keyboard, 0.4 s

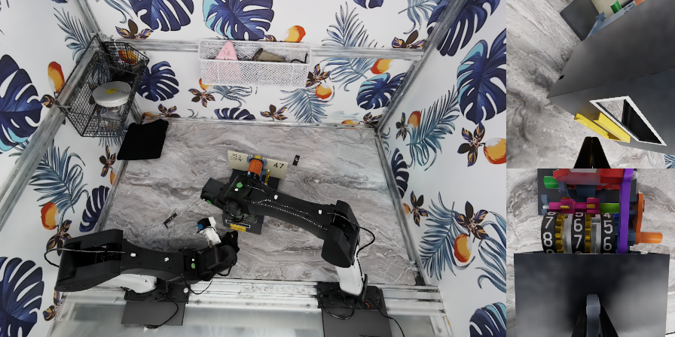R -13 781 366, 7 93 35, 97 1 -23, 10. L -45 867 318, 40 50 77, 65 -75 14, 0. Camera 936, 2 83 56, 100 -2 0

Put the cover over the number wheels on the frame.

R> r1 x10 L> d1 f2 w6
